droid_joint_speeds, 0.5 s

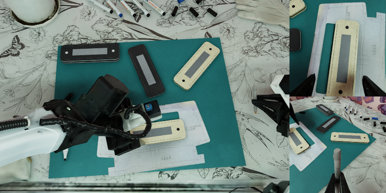R joints -41 83 37 -45 -63 -92, 248 -319 108, 57 68 -47, 77 -64 1, 8. L joints -50 97 50 -12 15 26, 215 -19 52, 10 -56 -82, -98 -18 0, 77. Camera 23 -24 712, 39 -3 -92, -7 -100 0

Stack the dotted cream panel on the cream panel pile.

[0.00, 0.00, 0.00, 0.00, 0.00, 0.00, 1.00, -0.01, 0.12, 0.03, -0.01, 0.00, -0.01, 0.16]
